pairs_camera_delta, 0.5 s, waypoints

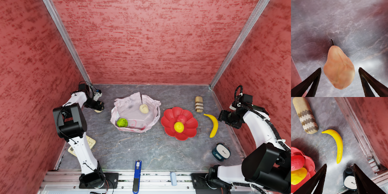R 490 152 725, 15 39 91, 86 40 -31, 59. L -368 79 904, 9 37 93, 96 21 -17, 89. Camera 798, 1 -63 -77

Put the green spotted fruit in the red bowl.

R: position x=+0 y=+0 z=+0 grip=+1 | L: position x=+16 y=-54 z=-95 rotation rx=-4.3 ry=-1.5 rz=+6.6 grip=+1
